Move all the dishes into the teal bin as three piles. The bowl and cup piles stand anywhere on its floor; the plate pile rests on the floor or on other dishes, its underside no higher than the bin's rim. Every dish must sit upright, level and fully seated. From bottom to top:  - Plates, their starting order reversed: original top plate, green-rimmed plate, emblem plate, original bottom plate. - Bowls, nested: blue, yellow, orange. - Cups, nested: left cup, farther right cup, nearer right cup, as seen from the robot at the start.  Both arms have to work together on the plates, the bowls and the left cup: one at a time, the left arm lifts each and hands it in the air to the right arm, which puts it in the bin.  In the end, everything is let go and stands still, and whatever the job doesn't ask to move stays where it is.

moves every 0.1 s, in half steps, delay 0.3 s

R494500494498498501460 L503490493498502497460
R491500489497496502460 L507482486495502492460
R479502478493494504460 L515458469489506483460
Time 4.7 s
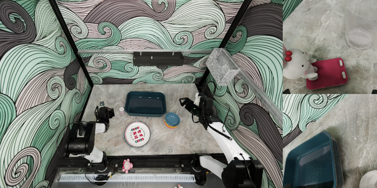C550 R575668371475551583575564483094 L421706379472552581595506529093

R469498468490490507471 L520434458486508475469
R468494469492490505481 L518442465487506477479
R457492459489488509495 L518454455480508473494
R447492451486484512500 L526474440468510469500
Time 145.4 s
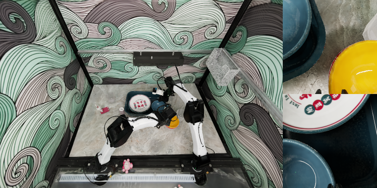C550 R536701400455589507526505596005 L543703358530582549590493457025

R496536491496496501496 L507512514
R496534493 L506512513
R496538491494496499496 L503508508
R497530492 L501504502
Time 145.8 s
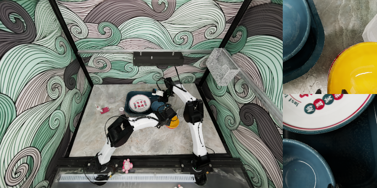C550 R536703400454589508523504597005 L544703358530582549590493457025

R496524493
R496524491494498499496
R498526489493498500496
R497526488493498500496
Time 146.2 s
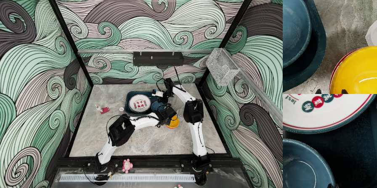C550 R535705400454588508523503597005 L544705360530582549590493457025

R497524488493498500496
R497522488493498500496
R498518489494498499496
R497516492
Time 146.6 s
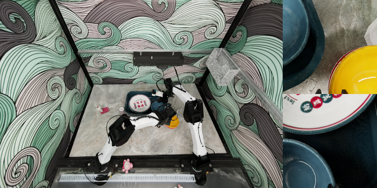C550 R535706401454588508523503597005 L544705360530582548590493456025

R498512494
R499508496
hold
hold
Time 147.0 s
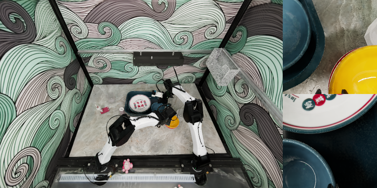C550 R535708400454589506522505597005 L544705360530582548590493456025

hold
R501496502
hold
hold
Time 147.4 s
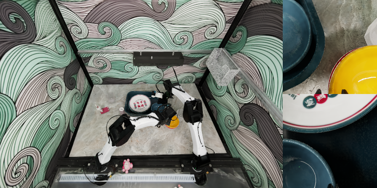C550 R535709399454589505522506597005 L544705360530582548590493456025

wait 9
R501496502500500500514 L500498500502500499474
R501498502500500500510 L500498500502500499474
R499496503500500500507 L500500500502500499491
L499500498500500500494
R504504499 L499500498500500500494
R504508499 L499500498500500500494
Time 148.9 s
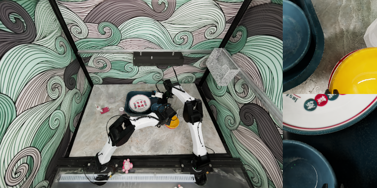C550 R534708399453588505522505597016 L545705360530582548590493456006

R504508499
R504496499
R504482499
R508454495
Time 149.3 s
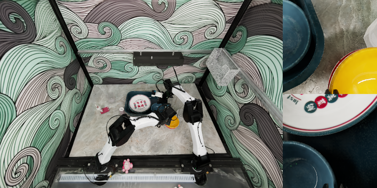C550 R534707399453588506522505598015 L545705360530582548590493456006

R511434488
R512434482
R519426474499502498500
R528420465499506498500
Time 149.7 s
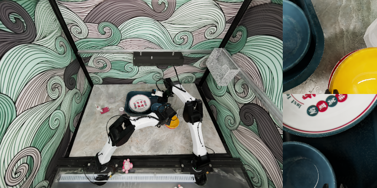C550 R534703400453588506522505598015 L545705360530582548590493456006

R531402460502508499500
R550396460504520499517
R565406457503530501517
R569430460499534498509
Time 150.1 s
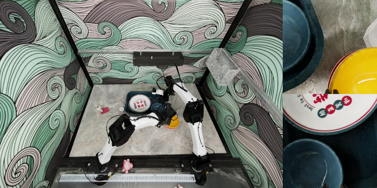C550 R535698397454589503521507597015 L545705360531582549590492456006

R572442467502538499500 L497492499
R572450467501542497500 L497484499
R565458472502538496500 L497480499
R564452470505542497500 L497456499
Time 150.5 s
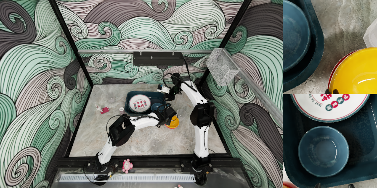C550 R544683390453588509532507594031 L545705360531582549590492456006

R565454465507546496500 L496430501499498503494
R556464466505540497500 L497424499
R556466461507542496500 L501404504501494497494
R554472455507546496500 L500394507502492496495
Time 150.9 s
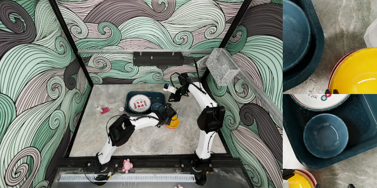C550 R553677384455588515549510587031 L544704360529583548590493456006

R546484460504540495500 L500404507503492493495
R545482456507542496500 L500416507503492493495
R542486458508542495500 L495436503502492496495
R540496452506540494500 L495442503502492496495
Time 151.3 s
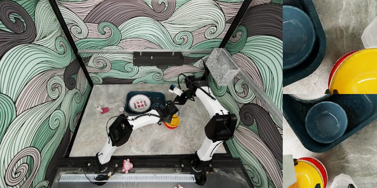C550 R560673375459589522564510576031 L544696360527584547590495457005

R537490462507538496500 L500450507504494495495
R533492474508534495500 L503458508506494494495
R532496479507530496500 L504462507506496494495
R528498484507526496500 L505462508505496492495
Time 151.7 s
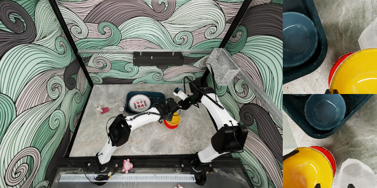C550 R564672365464589528575510565031 L543690360526585546591495459005

R526496488507522496500 L507460510506496491495
R523496492507520496500 L508460509506496491495
R522496493507518496500 L508464509506496491495
R522498493507518496500 L504472507504498495495
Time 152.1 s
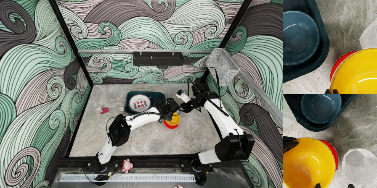C550 R567671360467589532582510557031 L543690359525585546591495459005

R522498493507518496500 L499484503
R521498496508516495500 L500490500
R517498501508514495500 L497494499
R516498506508512495500 L499496498
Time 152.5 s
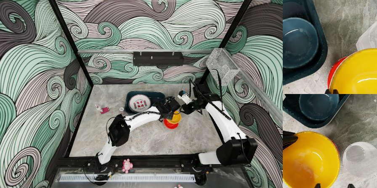C550 R568671358469589533585510552031 L544686361527583548592494461005

R515498509508510495500 L500494500
R513498508507508496500 L500496500
R513498508507506496500
R512496507507506496500
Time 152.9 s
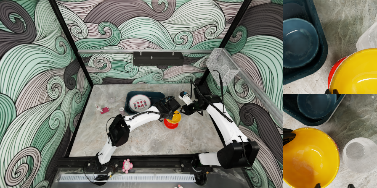C550 R569671356471589534587510549031 L544686361526583548592494461005

R509496506505504497500
R505498504
hold
hold
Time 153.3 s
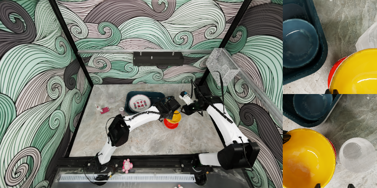C550 R570671357473589537588507547031 L544685361527583549592494461005

hold
hold
R495516503
R493530507501500504500
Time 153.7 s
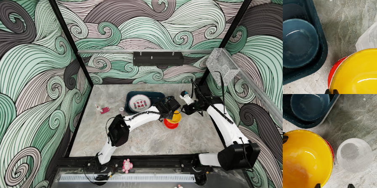C550 R571671357474589538588506547031 L544685361527583549592494461005

R488544510
R484542515504500507500
R482534519507498507500
R483526521508498509500
R485512517507498507500
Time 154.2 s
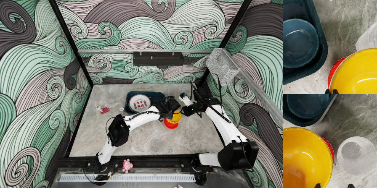C550 R571676357474589537589507546031 L544685361527583549592494461005

R481508515505496508500
R482508512503496508500
R480514510502496506500
R480514506500496507500
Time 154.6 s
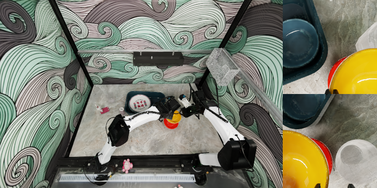C550 R571681359474588539589507544031 L544685361527583549592494461005

R478516507499496506500
R478518507499494506500
R478518507499494506500
R482516505497494507500
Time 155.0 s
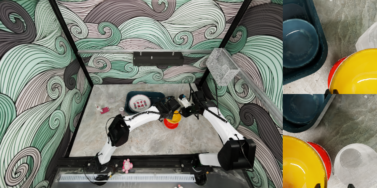C550 R570682360473587541590507544031 L544685361527583549592494461005

R482510502496494505500
R482508502499494506500
R482506502499494506500
R482506502499494506500
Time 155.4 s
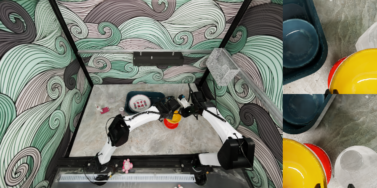C550 R570684361473587541589507544031 L544685361527583549592494461005

R486504500498496504500
R490504499
R494500499
hold
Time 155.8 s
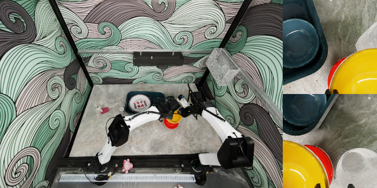C550 R569685362472587541589508545031 L544685361527583549592494461005

hold
hold
hold
R500500500500500500469
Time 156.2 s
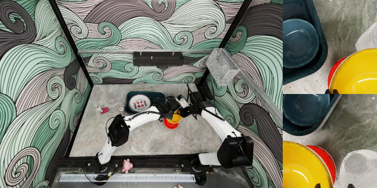C550 R568685362470587540588509546031 L544685361527583549592494461005

R500500500500500500469
R500500500500500500488
R507500503
R507500503
R507500503
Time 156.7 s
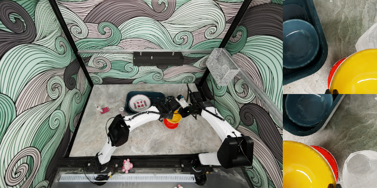C550 R567685361469586539588511547005 L544685361527583549592493461005

R507500503
R507500503
R507500503
R507500503
R506500501
R504500502
R504500502
hold
L502502499500500500521
L502502499500500500521
L500502500500500500516
R493492500 L499504498
R492490498503498505500 L499508498
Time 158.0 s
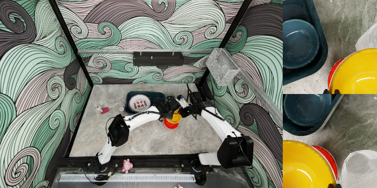C550 R568686361471587539588509546004 L544685361527583549592493461017

R492490498503498505500 L499508498
R492490498503498505498 L497498495
R492490498 L493488490
R492490498 L488466482
R493492500 L481448474
R489494509501494504498 L480446473
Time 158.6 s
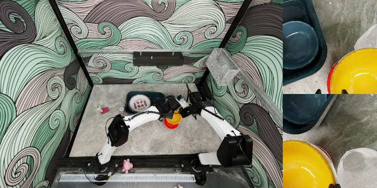C550 R568686362473588539589508545003 L544684361528582549592493461025

R482496519499492503498 L481456474
R466494544498482501498 L481482482497498507500
R453494564499474498498 L482506490497496509500
R455498556496476498498 L484516494497496509500
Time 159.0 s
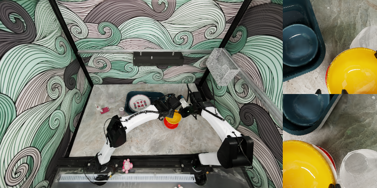C550 R567685362470587540588509546003 L544676359530581550591491460025

R452502551496474498498 L488514496497498507500
R451502549495470496498 L489512498497498507500
R442500562495466496498 L489512498497498507500
R454506547493472497498 L492512498499498506500
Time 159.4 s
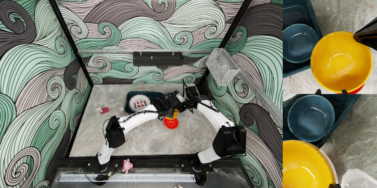C550 R562683370467586538584509553003 L543673357530582550591491460025

R455508541492472495498 L493514497501496504500
R454508540491470497498 L496518498499494503500
R444506553491466497498 L498524494499492503500
R453512538491472497498 L498524494499494503500
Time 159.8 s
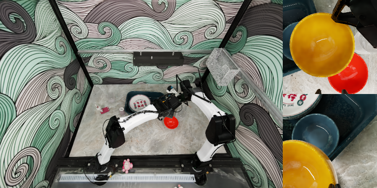C550 R554682382462586534576508565003 L542674357528582549592492461025

R453518531488470496498 L498544489499486503500
R452518529487468494498 L500560486499478503500
R456516528488472496498 L501556487501478502500
R469530511488478496498 L506562487502472499500
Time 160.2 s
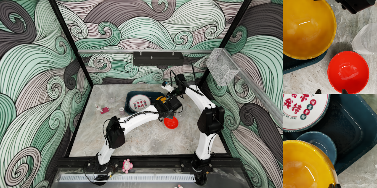C550 R547680392459587529567507574003 L541675356526583550593493464025

R483540485483484497498 L505572490502468499500
R490534480485490495498 L501566494501474502500
R491524487489492498498 L502558499499482503500
R491520489492494498498 L501546504501490504500
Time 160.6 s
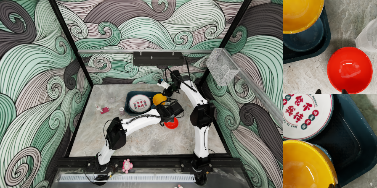C550 R542680399457587524559506581003 L541680353521582553596493473025

R491520489492494498498 L500542507499494506500
R492520488492494498498 L499542506500496507500
R493520490492494498498 L499542506498498508500
R493520490492496498498 L499538503498498508500
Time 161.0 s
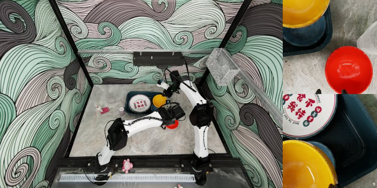C550 R541681399457588522557507582003 L542683351519582555598490481025

R496514493494498499498 L498526501
R498506494 L498510501
hold
L500496500
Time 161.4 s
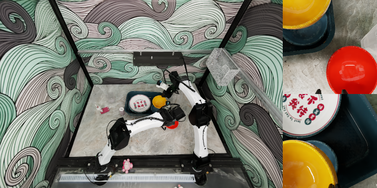C550 R540683398457589519556509583003 L542687352516582555598493482025

L500496500
L500496500
hold
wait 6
R501496502
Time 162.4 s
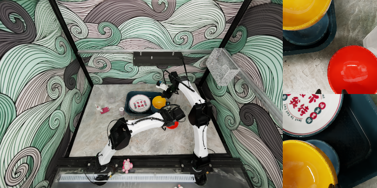C550 R540684397457589518555510583003 L542688352515582555598494483025

R499496503
R501496502
R501496502
R499496503
R501496502 L494510494500496500500
R501496502 L489522490500492500500
R499496503 L491552489500480500500
R501496502 L497572492501470497500
R499496503 L504556495502474496500
R496508501498500501498 L505572508502482499500
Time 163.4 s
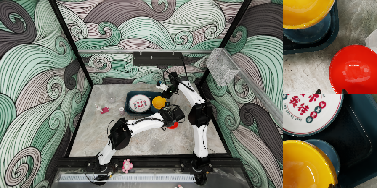C550 R540684397458589517555510583003 L540690351513583555599495485025

R490518499 L501578521500486500500
R492540498490502507498 L501568523500492500500
R493562497480504510498 L501560523
R494552499482504509498 L497542521
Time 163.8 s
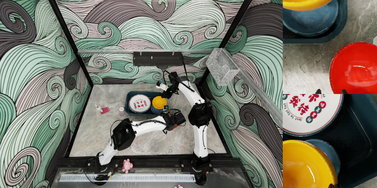C550 R540684397458589517555510583003 L541697350509582556600493494025

R496562501482504509498 L496532519
R498570501481504508498 L494532516
R502574499480504506498 L493534514
R503570501482506505498 L490536511499498506500
